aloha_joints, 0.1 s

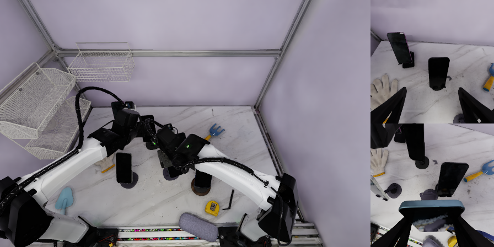R joints 53 92 86 -56 17 30, 266 -20 206, 49 19 -85, 34 -94 -1, 71. L joints -29 88 72 -26 -24 -21, 410 147 218, 79 0 -61, 3 -100 3, 92. Camera -57 -62 795, 64 -1 -77, -1 -100 1
[-0.512, 1.540, 1.260, -0.455, -0.415, -0.363, 0.99, 0.925, 1.597, 1.502, -0.972, 0.292, 0.515, 0.77]

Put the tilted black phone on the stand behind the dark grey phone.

[-0.402, 1.507, 1.165, -0.273, -0.299, -0.209, 1.00, 0.909, 1.763, 1.579, -0.867, 0.333, 0.457, 0.62]
